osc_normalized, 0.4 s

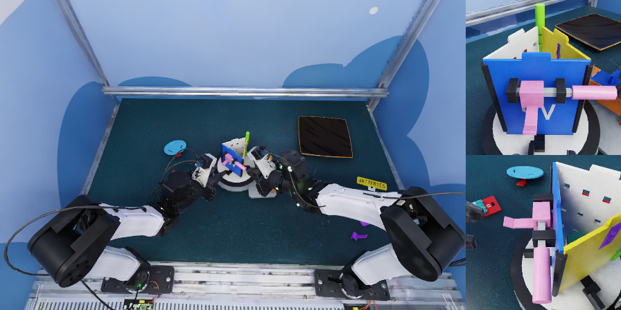R 305 -18 128, 53 69 -49, 78 -62 -4, 0. L 303 88 132, 76 -59 -27, -61 -79 -1, 25. Camera -123 27 847, 57 2 -82, 2 -100 0

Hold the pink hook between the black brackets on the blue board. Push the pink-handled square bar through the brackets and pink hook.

[0.014, 0.015, 0.000, 0.000, 0.000, 0.000, 1.00, 0.000, 0.000, 0.000, 0.000, 0.000, 0.000, 0.44]
